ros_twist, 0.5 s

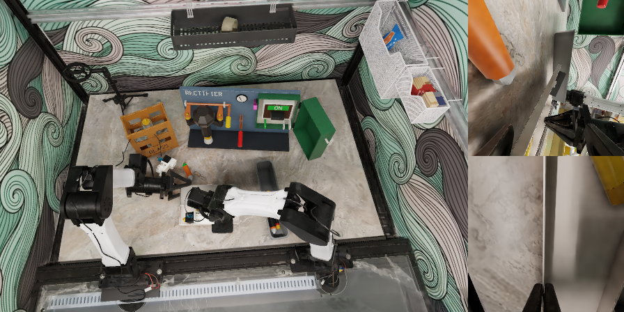R 141 7 26, 1 5 -100, 100 -5 1, 2. L 270 126 51, -3 -97 -26, 1 -26 97, 71. Camera -103 -26 992, 46 -2 -89, -7 -100 -1

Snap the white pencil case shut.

right_twist: {linear: {x: 0.000, y: 0.000, z: 0.001}, angular: {x: 0.00, y: 0.00, z: 0.00}}
right_gripper: {position: 0.000}
left_twist: {linear: {x: -0.030, y: 0.001, z: 0.066}, angular: {x: 0.02, y: -0.01, z: 0.00}}
left_gripper: {position: 0.072}
